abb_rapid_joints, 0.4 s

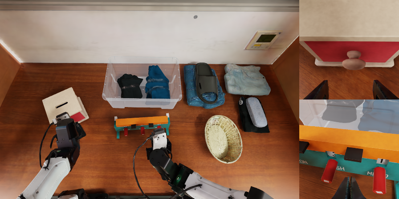R joints 55 74 19 25 33 20, 261 -36 114, 86 28 -43, 29 -96 -5, 0. L joints 6 70 25 2 -20 -17, 304 343 89, 63 42 -65, 54 -84 -2, 46. Camera 60 -15 820, 47 -1 -88, 0 -100 1
T_ROB_R: MoveAbsJ [54.6,74.4,18.9,25.3,33.0,20.3], vmax, fine, tool0;
T_ROB_R: g_MoveTo 0.0;
T_ROB_L: MoveAbsJ [6.2,69.6,24.5,2.3,-20.4,-16.7], vmax, fine, tool0;
T_ROB_L: g_MoveTo 46.1;

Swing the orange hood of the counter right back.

T_ROB_R: MoveAbsJ [49.1,87.8,13.5,50.4,26.3,10.0], vmax, fine, tool0;
T_ROB_L: MoveAbsJ [10.3,80.8,30.1,3.4,-13.8,-14.7], vmax, fine, tool0;
T_ROB_L: g_MoveTo 46.2;
